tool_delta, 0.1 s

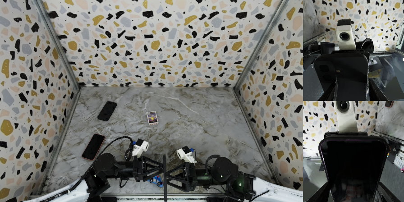R 73 636 185, -100 8 -1, 8 100 -2, 73. L 36 624 215, 100 -8 1, -8 -100 -2, 46. Camera 889, 1 76 65, 100 -1 0

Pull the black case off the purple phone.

R499495499502500499476 L499490499504499498501
